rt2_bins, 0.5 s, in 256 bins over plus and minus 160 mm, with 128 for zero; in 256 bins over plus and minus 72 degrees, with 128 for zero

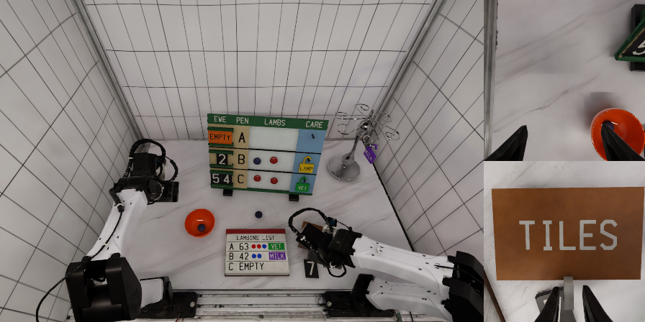R 147 -212 49, 34 -13 -93, -32 -95 2, 24. L 317 327 175, 50 0 -87, -1 -100 0, 76. Camera -142 57 885, 65 0 -76, 0 -100 -1

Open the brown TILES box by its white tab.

0 128 128 128 128 128 128 217 128 128 128 128 128 128 49
